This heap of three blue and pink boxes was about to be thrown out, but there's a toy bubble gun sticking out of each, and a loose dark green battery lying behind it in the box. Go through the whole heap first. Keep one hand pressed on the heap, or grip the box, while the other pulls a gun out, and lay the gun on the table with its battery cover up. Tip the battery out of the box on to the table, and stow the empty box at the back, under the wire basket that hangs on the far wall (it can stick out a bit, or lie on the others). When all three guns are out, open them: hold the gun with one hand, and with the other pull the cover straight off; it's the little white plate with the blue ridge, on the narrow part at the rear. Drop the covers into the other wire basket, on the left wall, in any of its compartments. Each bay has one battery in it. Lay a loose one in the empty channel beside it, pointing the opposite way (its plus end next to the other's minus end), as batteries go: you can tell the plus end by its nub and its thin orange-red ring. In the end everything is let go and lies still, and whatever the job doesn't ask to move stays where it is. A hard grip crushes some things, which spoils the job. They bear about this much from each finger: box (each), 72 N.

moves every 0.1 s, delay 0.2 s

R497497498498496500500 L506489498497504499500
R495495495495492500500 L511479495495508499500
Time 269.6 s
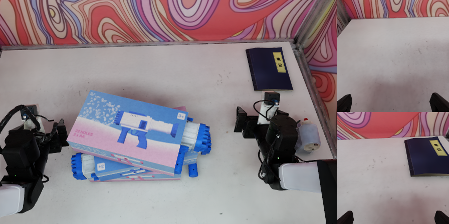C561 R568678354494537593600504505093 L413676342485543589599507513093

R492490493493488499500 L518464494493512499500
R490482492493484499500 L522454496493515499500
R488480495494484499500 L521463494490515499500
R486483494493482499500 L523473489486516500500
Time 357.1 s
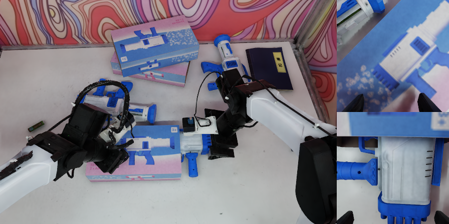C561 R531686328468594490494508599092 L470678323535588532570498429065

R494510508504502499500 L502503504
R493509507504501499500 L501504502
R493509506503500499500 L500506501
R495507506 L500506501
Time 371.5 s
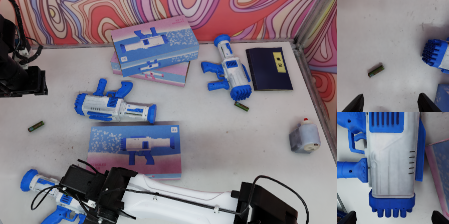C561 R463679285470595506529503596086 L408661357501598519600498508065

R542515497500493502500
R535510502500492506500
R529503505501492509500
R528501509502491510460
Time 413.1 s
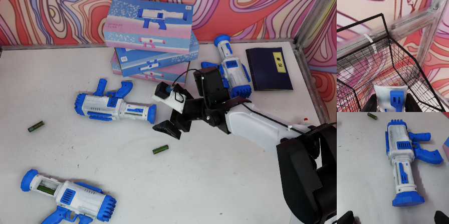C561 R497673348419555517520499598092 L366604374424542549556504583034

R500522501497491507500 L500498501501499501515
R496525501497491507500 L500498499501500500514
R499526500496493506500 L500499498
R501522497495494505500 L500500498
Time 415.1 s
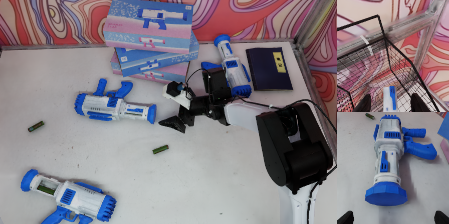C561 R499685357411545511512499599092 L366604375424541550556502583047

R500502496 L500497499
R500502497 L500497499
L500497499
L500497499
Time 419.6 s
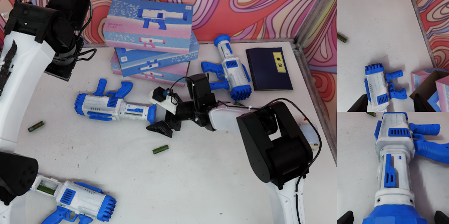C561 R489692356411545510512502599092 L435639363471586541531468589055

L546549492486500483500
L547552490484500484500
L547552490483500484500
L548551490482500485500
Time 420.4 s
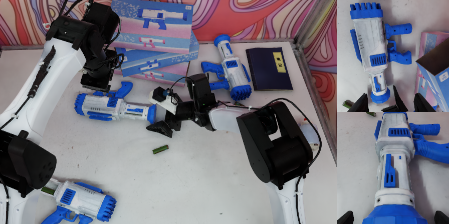C561 R489692356411545510512502599092 L460658362502596528521472594055

L534552479478498490500
L525553480480499494500
L515550480483499497500
L509547483485499500500
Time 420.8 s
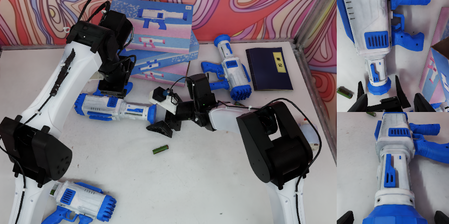C561 R489692356411545510512502599092 L470667362514597517517480597055

L506546486487500501500
L506536489490500501500
L505537487489500501500
L504537486489500502500
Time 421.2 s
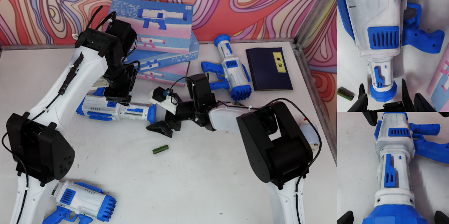C561 R489692356411545510512502599092 L472674360516598512516486598055

L503538485489500502500
L502539485488501503500
L502538484488501503500
L503535485489501502500
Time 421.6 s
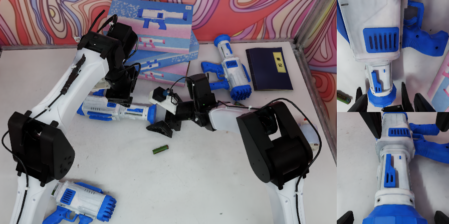C561 R489692356411545510512502599092 L473677361516598511515486598055

L503532485490501502500
L502530484490501502500
L502528484490501502500
L502525484490501502500
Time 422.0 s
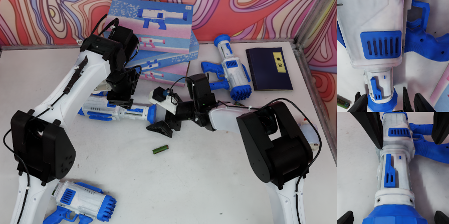C561 R489692356411545510512502599092 L473680361516598510515487598055

L502524484490501502500
L502523483490501502500
L501522484490501503500
L500519487492500502500
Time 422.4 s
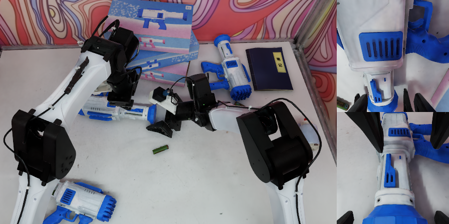C561 R489692356411545509512502599092 L473681361516598509515488598055

L498511491495500502500
L498501496
L498496500
L499495501
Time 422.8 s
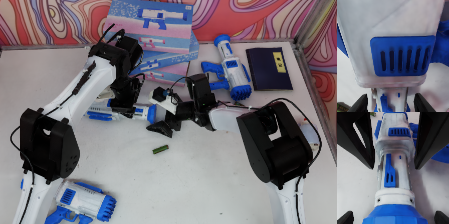C561 R489692356411545509512502599092 L474687357514599502517496599055

L499495501
L499495502
L500496502
L500496502
L500496502
L500496502
L501496501
L501496501
L501496501
L500496502
L500496501
L501496501
L501496501
R500500500500500500460 L501496501501500499482
R501500500500500500460 L500497501501500499482
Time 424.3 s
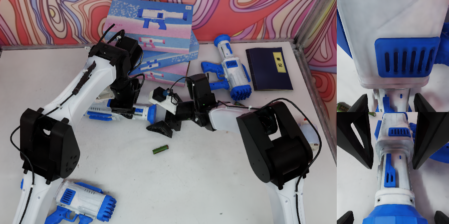C561 R489692356411545509512502599092 L473688356514599501516497599055

R500500500500500500460 L500497501501500499490
R500500499500500500460 L500497500
R500500499500500500460
R501500500500500500460 L500503500
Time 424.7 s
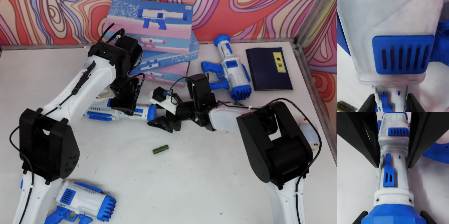C561 R489692356411545509512502599059 L474686357515599502516496599038

L501505500
L503507501499502501500
L503510501
L502514501
L500521499
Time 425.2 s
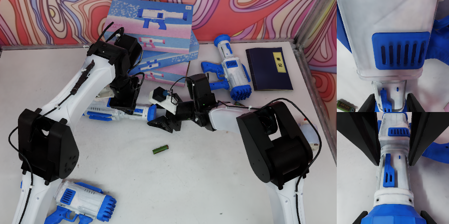C561 R489692356411545509512502599059 L474685357515599503516494598038

L500525498497501501500
L500522498497501501500
L501516500
L501513500
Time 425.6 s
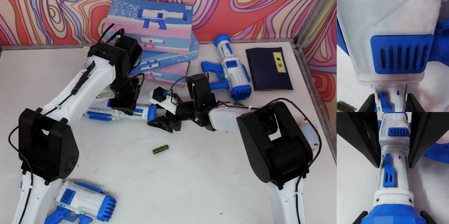C561 R489692356411545509512502599059 L474687357515599502516495599038

L501513500
L500513499498501501462
L500513499498501501462
L501514501499501501470
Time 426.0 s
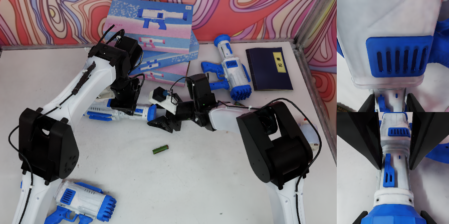C561 R489692356411545509512502599059 L474687357515599503517495598034

L501515502499500501473
L501515502499500501473
L501515502499500500473
R500505499500500497490 L501515502
R500510499499500494490 L501515502
R500513500499500492490 L501515502
R502516500499500491490 L500515502
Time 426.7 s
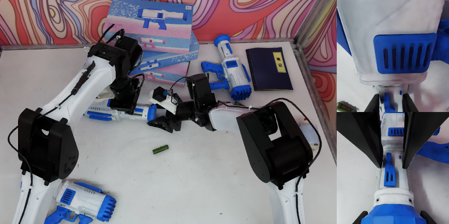C561 R489692356411545509512503599059 L474687356515599502518495598028

R502516500499500492490 L500507502
R501516500500501493490 L500499502
R501516500500501494490 L500492501498500501480
R501515499499501494490 L501487503499500501490
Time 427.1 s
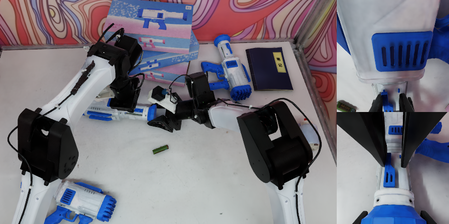C561 R489692356413548508511503599059 L474686356515599502518495598016

R501515499499501494490 L503480501501500500490
R501516499499501494490 L504474500503500499490
R501516499499501495490 L505470499505500498490
R502516498498501495490 L507467499506500497490
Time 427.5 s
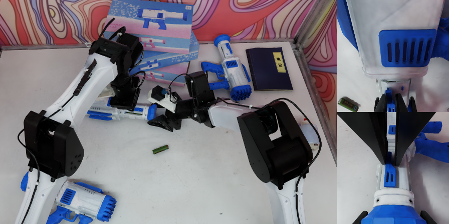C561 R489692356413548508511502599059 L474685356514599499517499598011

R503516497497502496490 L508468499505501496490
R504515497496502496490 L509465498506501496490
R503514496496502496490 L510462497506501495490
R503514496496502497490 L510467496505501496490
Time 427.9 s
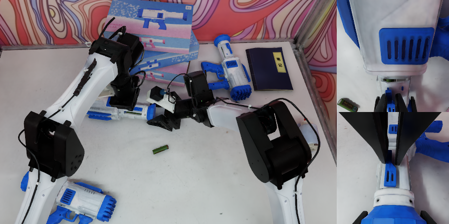C561 R488692357413549509510500600059 L473684357512599500517498599011

R503514496496502497490 L507475496503501497490
R503514496496502497490 L504480496502500498490
R503514496496502497490 L502483495
R503514496496502497490 L501486495
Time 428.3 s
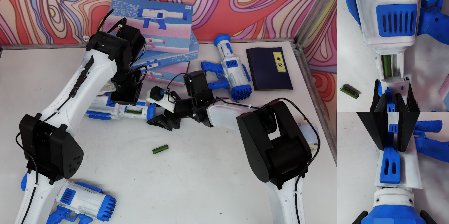C561 R488692357413549509510500600059 L476677357515599505518492598011

R503514496496502497490 L501486496
R503514496496502497490 L501486497
R503514496496502497490 L501486498
R503514496496502497490 L501486498
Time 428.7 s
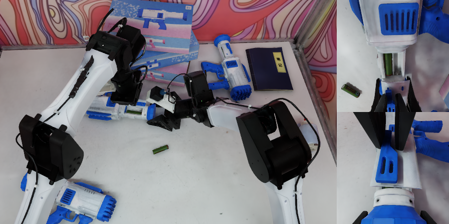C561 R488692357413549509510500600059 L476676356515599504518493598011

R503514496496502497490 L501487498
R503514496496502497490 L501490498
R503514496496502497490 L501494499
R503514496496502497490
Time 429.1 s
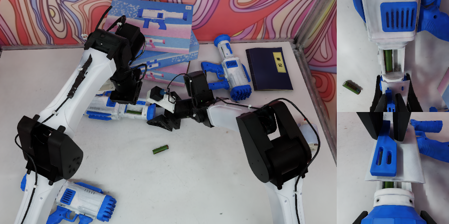C561 R488692357413549509510500600059 L476673356516599505518492598011

R503514496496502497490 L500504500
R503514496496502497490 L500506500
R503514496496502497490 L500507500
R503514496496502497490 L500507500
